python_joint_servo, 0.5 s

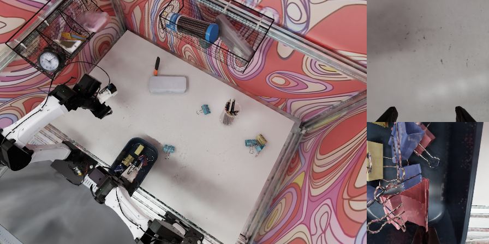R joints 86 97 70 -62 10 84, 55 -2 82, 18 2 -98, 2 -100 -2, 2. L joints -3 75 61 -61 3 12, 265 279 137, 27 -8 -96, -26 -97 1, 56. Camera 156 -215 1037, 26 16 -95, 53 -85 0
right.servo_j([1.493, 1.684, 1.225, -1.075, 0.177, 1.459])
right.gripper.move(0.002)
left.servo_j([-0.059, 1.301, 1.071, -1.072, 0.051, 0.209])
left.gripper.move(0.056)

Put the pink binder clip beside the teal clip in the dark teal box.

right.servo_j([1.479, 1.686, 1.194, -1.072, 0.191, 1.453])
right.gripper.move(0.000)
left.gripper.move(0.057)
